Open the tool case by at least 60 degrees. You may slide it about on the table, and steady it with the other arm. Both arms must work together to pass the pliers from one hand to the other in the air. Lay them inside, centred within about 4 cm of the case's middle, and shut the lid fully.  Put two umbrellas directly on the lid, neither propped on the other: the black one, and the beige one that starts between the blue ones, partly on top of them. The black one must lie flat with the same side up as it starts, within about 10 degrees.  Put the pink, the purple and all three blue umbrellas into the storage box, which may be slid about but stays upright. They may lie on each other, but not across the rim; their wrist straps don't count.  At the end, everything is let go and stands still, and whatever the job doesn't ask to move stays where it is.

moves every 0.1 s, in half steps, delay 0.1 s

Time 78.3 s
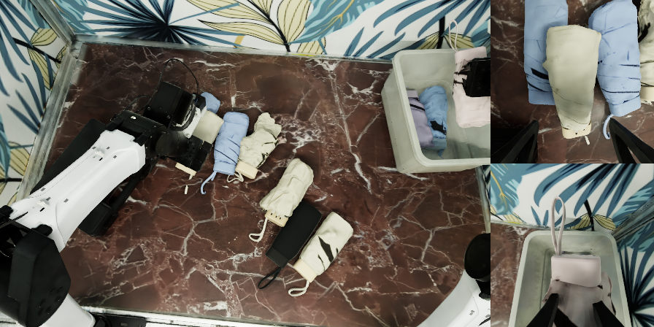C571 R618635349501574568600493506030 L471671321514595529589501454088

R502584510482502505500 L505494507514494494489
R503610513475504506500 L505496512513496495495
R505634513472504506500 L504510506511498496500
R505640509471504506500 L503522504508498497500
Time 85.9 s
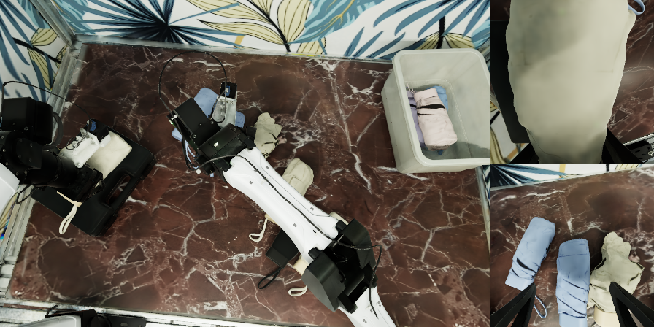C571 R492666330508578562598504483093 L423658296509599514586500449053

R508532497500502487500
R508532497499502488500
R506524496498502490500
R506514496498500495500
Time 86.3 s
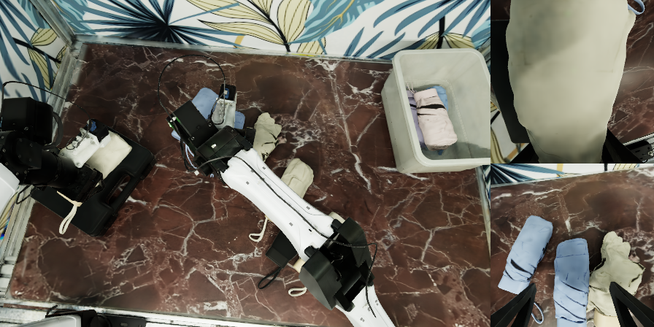C571 R492669330511577562598501482093 L423658296509599514586500449053

R505508498
R504502497
hold
hold
hold
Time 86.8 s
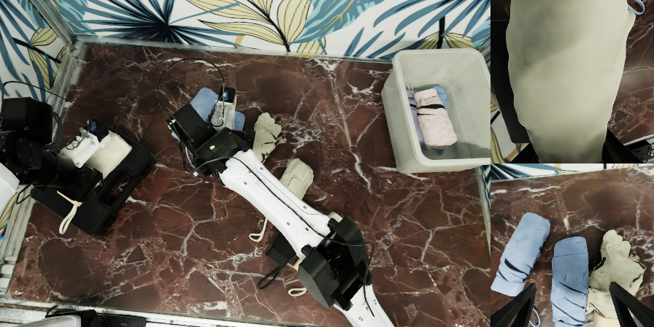C571 R492671329512577562598499482093 L423658296509599514586500449053

R503496499
R502494501
R500492500
R499490502
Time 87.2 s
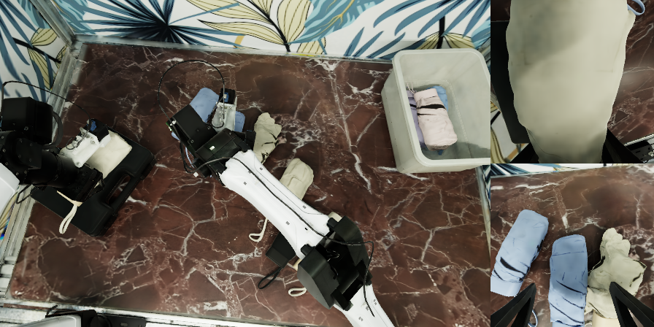C571 R493672329513578561598498482093 L423658296509599514586500449053

R499490502
R488490510509502500500
R475490519515504496500
R472494522518504495500
R471510517516504495500
R487534503506504492500
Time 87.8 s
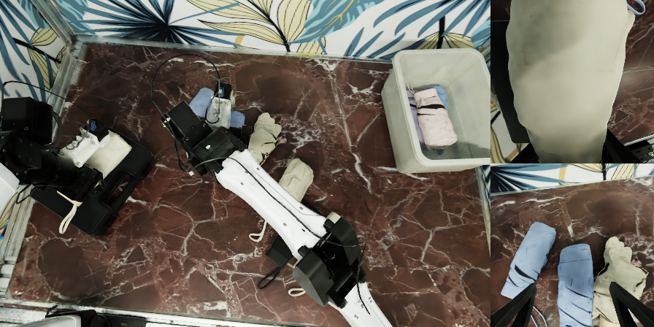C571 R490668332513574566598500481093 L422658296508599514586500449053

R494540504504502493500
R495544506
R495552506
R496562503
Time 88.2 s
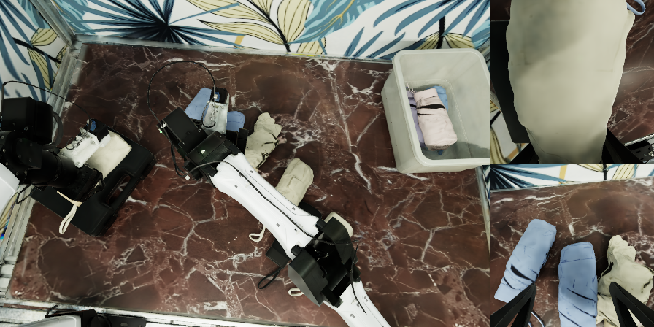C571 R489672332515572568598498480093 L422658296508599514586500449053

R496562503
R494550504
R493538505
R493530505
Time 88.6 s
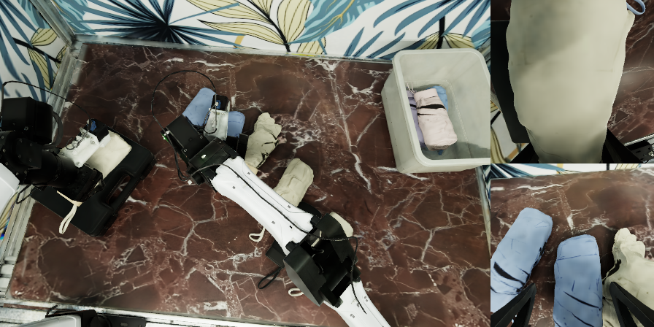C571 R489678332516572567598497480093 L422658296508599514586500449053

R496528503
R495530502501502498494 L496512503
R493536501499502497494 L490526506
R488542501499502497488 L488546507
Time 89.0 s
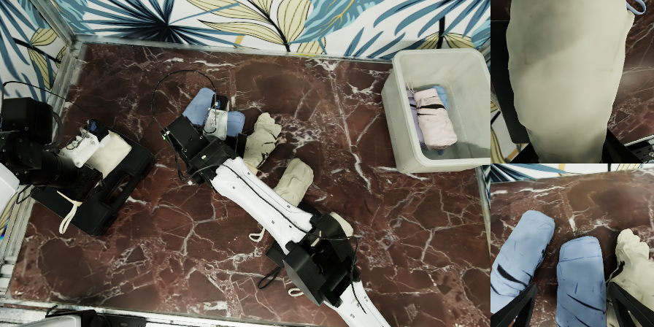C571 R489678332515571568598499480089 L422659296508599514586500449053

R486546502499502497490 L486560511
R484546501501502498488 L492556512
R482548500500500500492 L496546513
R479544497499500502495 L500528513
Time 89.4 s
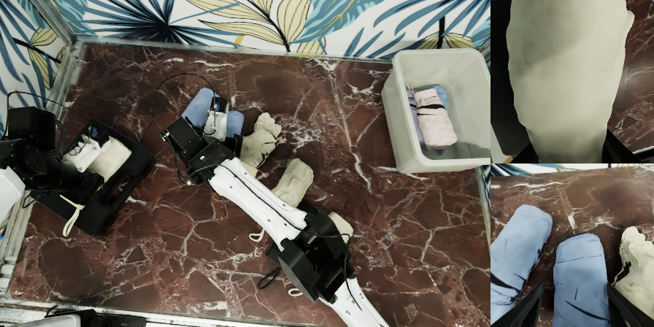C571 R489681333517571568598497479075 L420665296508599514587500451053

R477540497 L501518512
R476536495498498504494 L501514507498504499521
R477532493497498505494 L501514503496504498521
R477532493497498505488 L501504498496502498513
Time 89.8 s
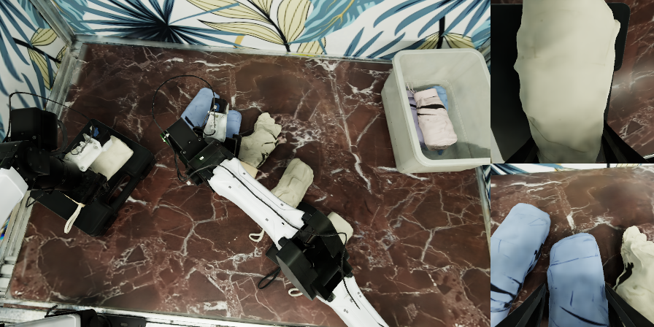C571 R489683334519570569597495478067 L420667298508598517587501450066

R477532493497498505488 L499492493494502499500
R479530492496496505488 L497464487494502499500
R485530490496496505488 L495436482494502499500
R492530489493496501488 L495438484
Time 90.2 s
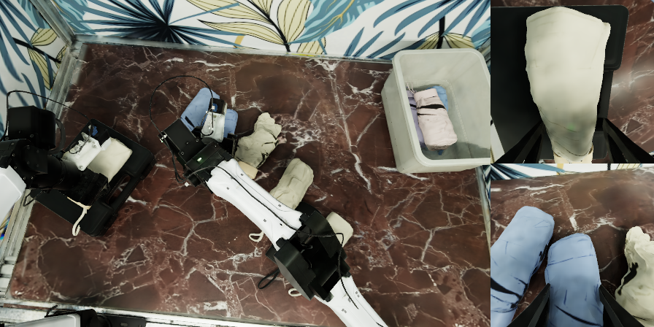C571 R487683334518568571597498477052 L420664298508598516587502450072

R496534489492496498488 L505440485
R500534487488496497488 L517446488495502497500
R501520485490496497488 L534460508495502496522
R503508481491496496488 L548476526498502495522
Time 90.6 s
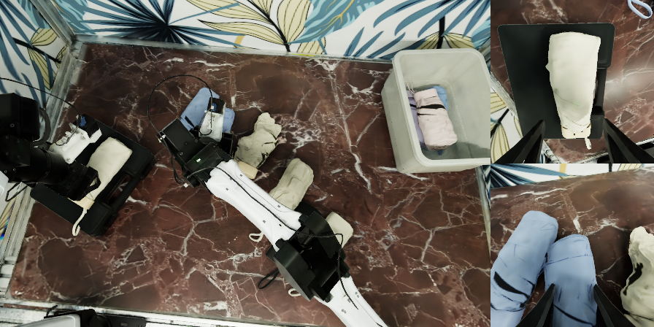C571 R486682335517567572597501477044 L419656298507598518587503450072

R504482478493494496488 L558494535496500494512
R504454473495494497488 L557510539495498493500
R504438473495494497488 L545514535494496495500
R511420472495494497488 L548510543496496494500
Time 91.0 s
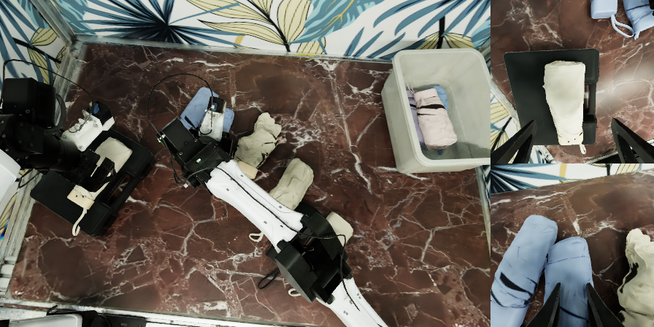C571 R486680335516567573597502476031 L426652304509598520585503448093

R521394475495494497488 L552508552501496494500
R520392478496494498488 L545506544501496494500
R544388488495494496490 L549510546503496495500
R569378500497496492492 L552508552503494495500
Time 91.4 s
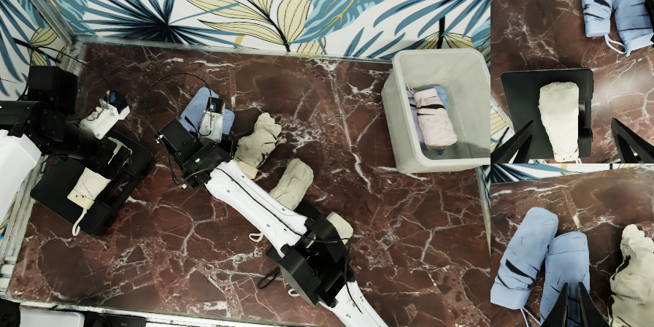C571 R486678330514572568598500480011 L433653311511597520585502448093

R597368512499498493494 L561510566503496495500
R586372520506500496495 L547510550
R597376525509502495500 L543512548502496496500
R597384525511500496500 L548512548502494496500
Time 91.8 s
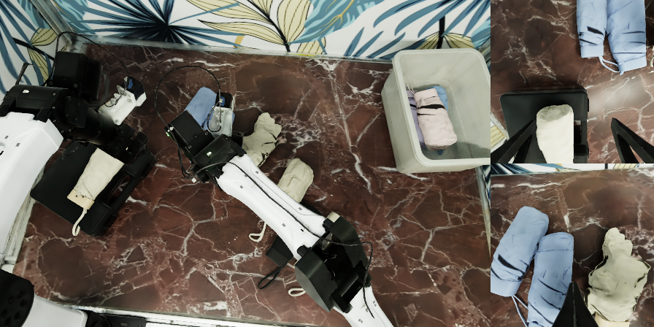C571 R493672329514576564598496483000 L440654319512597523585501448093

R603388522509498495500 L560510563502496496500
R607380523512498499504 L567514568502496496500
R579380525517498502500 L544514546
R582378527517498502500 L540516542501496498500
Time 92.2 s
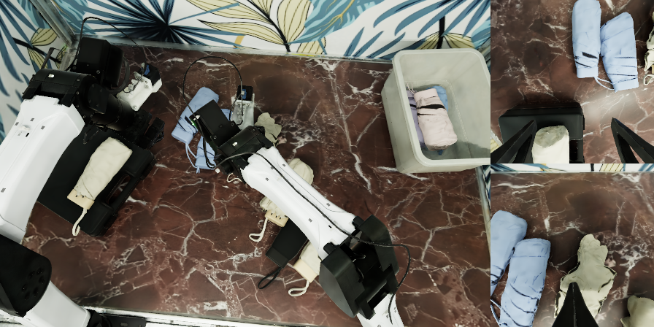C571 R506669330516578560598492484000 L449654328515596525585501448093

R587382527518498500500 L544516546
R599386522514496498500 L559516562503496499500
R607380522514496498500 L565524563501498498500
R587386523516500499500 L542526536
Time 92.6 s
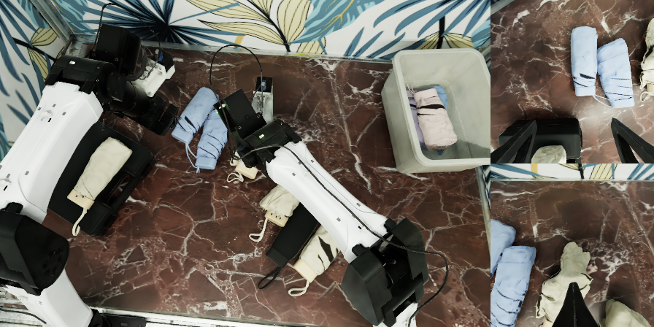C571 R515664331514579559599492487000 L456654336516594529585501448093

R585386522518498500500 L537526534496496500500
R588392516516496499500 L535538533496494500500
R599392511513496497500 L544550542
R610382516515498496500 L546572534495498502500
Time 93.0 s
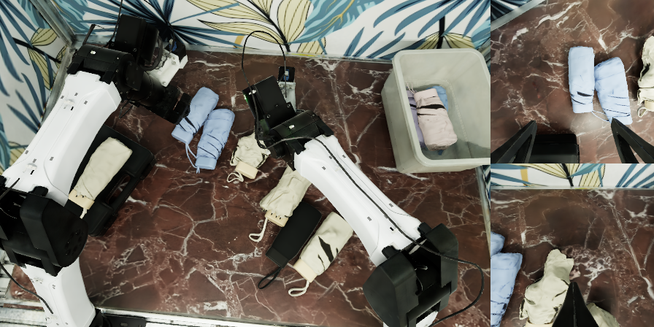C571 R525660333513580559599493489000 L462656343517594531586501449093

R590390515517500497500 L531560522495498502500
R588396507513498495500 L526560524
R590400502512496495500 L521544526
R602398501510494494500 L521542526
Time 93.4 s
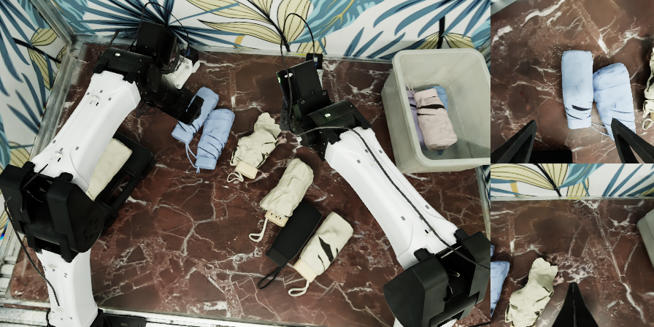C571 R536654336512579560599493489000 L466664346517594528586500449093

R617392502510496494500 L519536516
R622388502512496493500 L515526510
R616390499512496493500 L512520508
R610390498512494493500 L510518507
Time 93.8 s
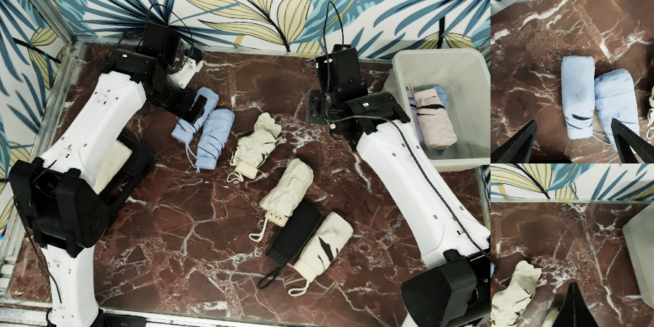C571 R550650338511581558599493491000 L467666348517594529586500449093

R608392497512494493500 L510520507
R608390497513492491500 L508520506
R609392496515492492500 L507520504
R612396495515494492500 L504514500
